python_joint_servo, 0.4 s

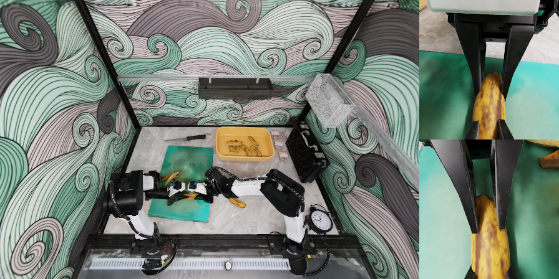R joints 55 116 61 8 -26 -24, 219 128 30, 1 75 -66, 100 -2 -1, 23. L joints 8 99 32 -29 65 96, 217 179 40, 8 -91 -41, -100 -8 -1, 16. Camera -134 62 892, 65 0 -76, 0 -100 0
right.servo_j([0.954, 2.026, 1.066, 0.133, -0.446, -0.411])
right.gripper.move(0.023)
left.servo_j([0.143, 1.725, 0.564, -0.507, 1.140, 1.680])
left.gripper.move(0.016)

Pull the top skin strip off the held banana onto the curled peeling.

right.servo_j([0.954, 2.026, 1.065, 0.135, -0.446, -0.411])
right.gripper.move(0.021)
left.servo_j([0.174, 1.659, 0.609, -0.678, 1.133, 1.741])
left.gripper.move(0.013)
